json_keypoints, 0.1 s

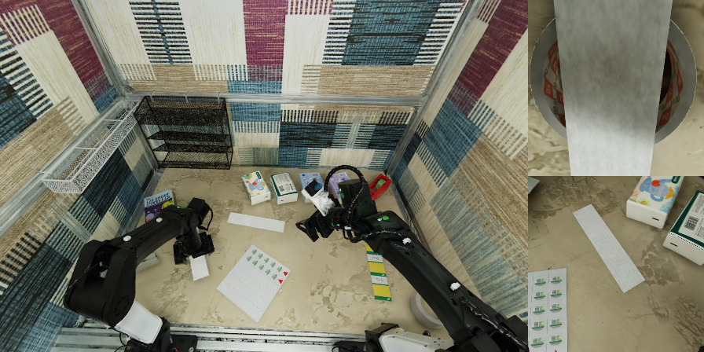R 312 -120 232, 50 57 -65, 75 -67 -1, 92. L 252 248 54, 0 3 -100, 42 -91 -3, 75. Camera -102 -1 834, 69 3 -72, 3 -100 -1
{"right": {"points": [251.6, -188.4, 309.9, 270.2, -82.5, 232.6, 353.9, -157.1, 231.8]}, "left": {"points": [252.8, 244.5, 174.3, 272.1, 204.6, 53.0, 232.6, 291.3, 55.7]}}

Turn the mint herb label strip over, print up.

{"right": {"points": [251.7, -188.7, 310.0, 270.2, -82.7, 232.6, 354.0, -157.4, 231.8]}, "left": {"points": [250.6, 248.3, 159.6, 266.6, 206.1, 38.9, 229.8, 292.7, 40.3]}}
